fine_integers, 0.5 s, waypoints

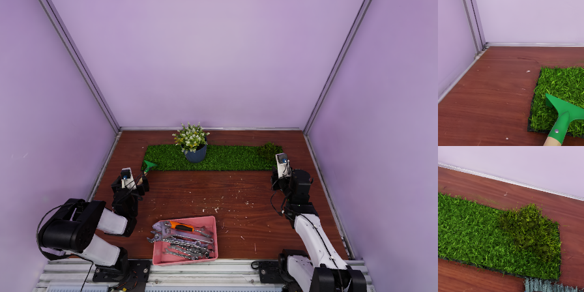R 344 -298 185, 93 10 -36, 17 -97 16, 25. L 344 335 115, 95 28 -14, 27 -96 -12, 93. Camera -132 -65 886, 65 1 -76, 1 -100 -1
34433,-29836,18457,25403,3563,17532,2527,34421,33506,11492,-21753,-1835,-18653,9280

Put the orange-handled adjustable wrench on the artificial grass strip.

28605,-24544,20068,27713,8621,13931,2467,34421,33506,11493,-21753,-1835,-18653,9280
